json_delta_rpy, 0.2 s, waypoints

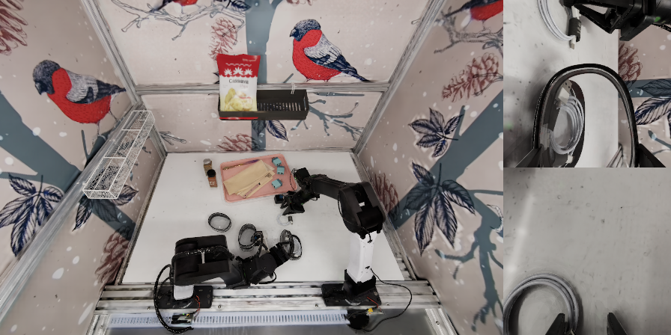R 342 -98 21, -8 56 -82, 99 17 2, 29. L 156 -79 59, 61 -72 -34, 4 -39 92, 71. Camera -122 56 887, 65 0 -76, -1 -100 -1

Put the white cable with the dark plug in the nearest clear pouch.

{"right": {"position": {"x": -9.8, "y": -1.8, "z": -13.2}, "rotation": {"roll": -0.3, "pitch": 1.8, "yaw": 0.1}, "grip": 0.16}, "left": {"position": {"x": 0.0, "y": -0.3, "z": 0.4}, "rotation": {"roll": 0.6, "pitch": 0.1, "yaw": -0.6}, "grip": 0.72}}
